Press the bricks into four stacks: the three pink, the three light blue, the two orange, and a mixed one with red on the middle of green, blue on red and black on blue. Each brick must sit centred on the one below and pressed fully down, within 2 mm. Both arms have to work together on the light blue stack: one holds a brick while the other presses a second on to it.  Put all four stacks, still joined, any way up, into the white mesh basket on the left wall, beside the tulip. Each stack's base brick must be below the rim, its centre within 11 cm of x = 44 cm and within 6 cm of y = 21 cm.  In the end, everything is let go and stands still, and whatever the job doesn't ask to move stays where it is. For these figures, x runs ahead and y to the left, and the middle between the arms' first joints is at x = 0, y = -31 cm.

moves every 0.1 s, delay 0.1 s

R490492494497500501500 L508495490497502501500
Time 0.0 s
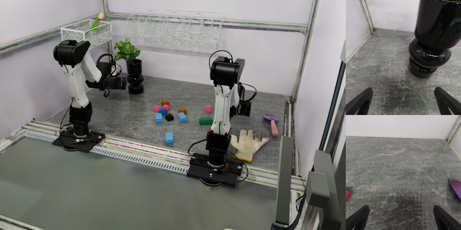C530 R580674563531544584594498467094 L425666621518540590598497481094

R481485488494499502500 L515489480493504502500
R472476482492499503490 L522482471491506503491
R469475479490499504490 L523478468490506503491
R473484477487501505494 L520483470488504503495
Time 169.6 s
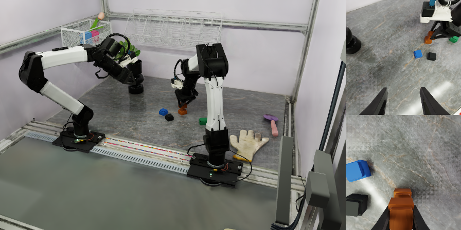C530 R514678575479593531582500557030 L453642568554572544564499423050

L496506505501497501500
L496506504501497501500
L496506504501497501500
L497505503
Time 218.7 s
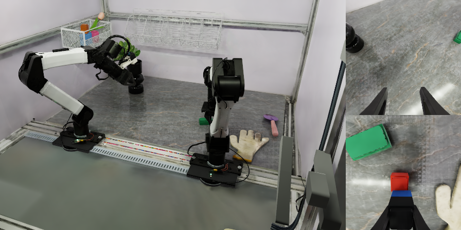C530 R548676526507599515596498472031 L452643569552571547566501425050

R502490519509501499490
R502491516508501500490
R501492512506501500490
R501493509504501500490
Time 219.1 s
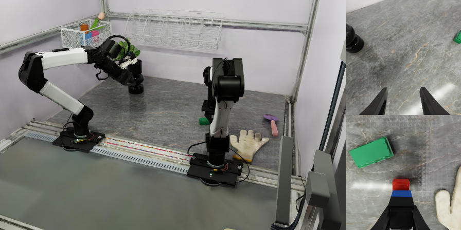C530 R548675529508598520596499471031 L452643569552571547566501425050

R500495505
R500498502
hold
hold
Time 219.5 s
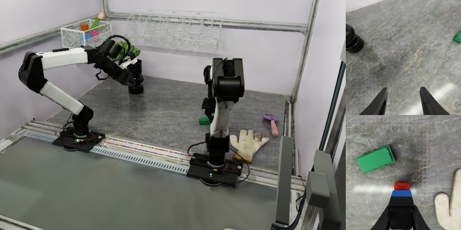C530 R549674531508597523595499470031 L452643569552571547566501425050

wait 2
R500502499
R500504499498501500490
R500505499
R500506499
R500507499
R500508499
R500508498
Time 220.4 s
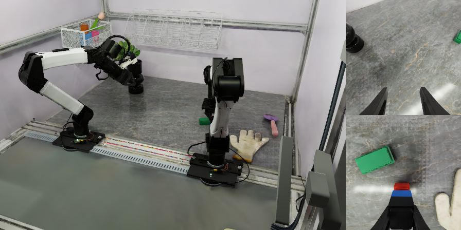C530 R549674531508597523595500469031 L452643569552571547566501425050

R500509497
R500511496
R499512496
R499513495
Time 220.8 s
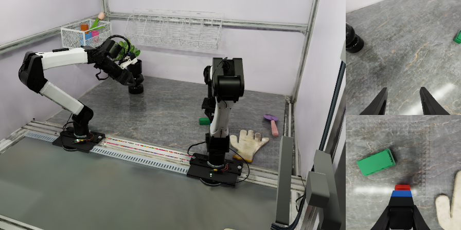C530 R549674532508597524595500469031 L452643569552571547566501425050

R499513495
R500511494
R500510494
R500510494
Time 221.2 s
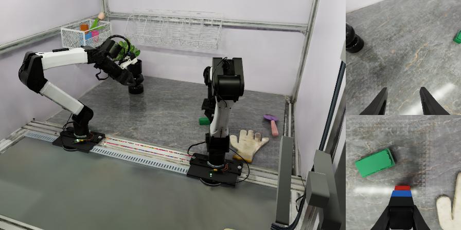C530 R549675532508597524595500469031 L452643569552571547566501425050

R499510494
R499509494
R500508495
R500504498
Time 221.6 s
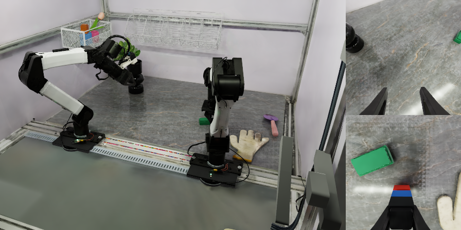C530 R549677531508597523595499469031 L452643569552571547566501425050

R500503498
R500503498
R500503498
R500503498
R500503498
R500503498
R500503498
R500503498
R500503498
R500503498
R500505499496500501490
R500508499493500502490
R500509498491500502490
R499509494490500503490
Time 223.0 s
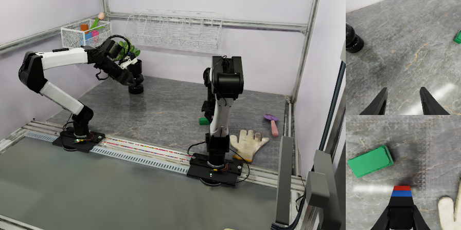C530 R549678532508598521595499469031 L452643569552571547566501425050

R498511489493499502490
R498512486496499502490
R498513484498499502490
R498514483499499502490
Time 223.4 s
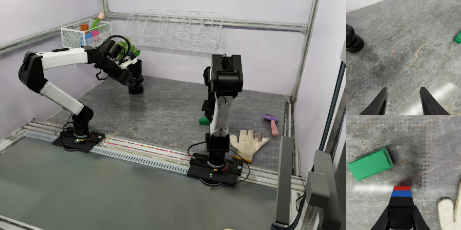C530 R549678533508598520595499468031 L452643569552571547566501425050

R498514485495499502490
R498514486490499502490
R498512487489499502490
R498511487490499502490
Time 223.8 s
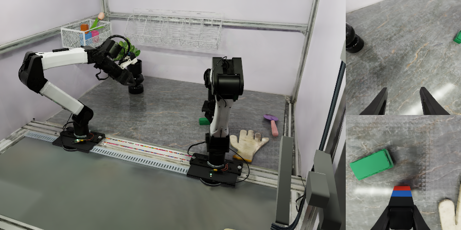C530 R549678533508597524595500468031 L452643569552571547566501425050

R498505491496499502490
R499498495500499501490
R499499495
R499501494
R499501494
R499501494
R499501494
R499501494
R499501494
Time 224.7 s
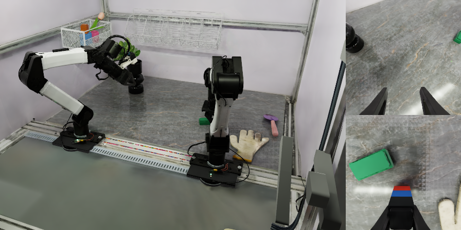C530 R549678533508597523595500469031 L452643569552571547566501425050

R499501494
R499501495
R499501495
R499501496
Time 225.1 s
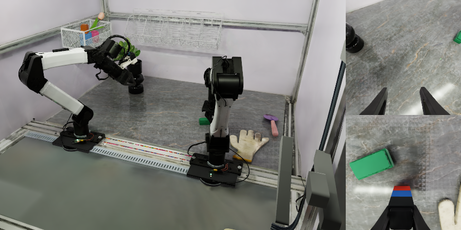C530 R549678533507597523595500469031 L452643569552571547566501425050

R499501497
R499501497
R499501497
R500501497
R500501497
R500501497
R500501497
R500501498
R500501498
hold
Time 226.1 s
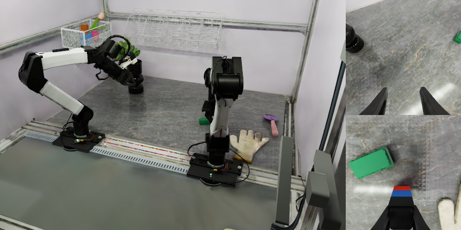C530 R549678532507597523595500469031 L452643569552571547566501425050

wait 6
R499488500
R499475501499499500490
R495465513500493500490
R491455533505487500490
R488460553511481500490
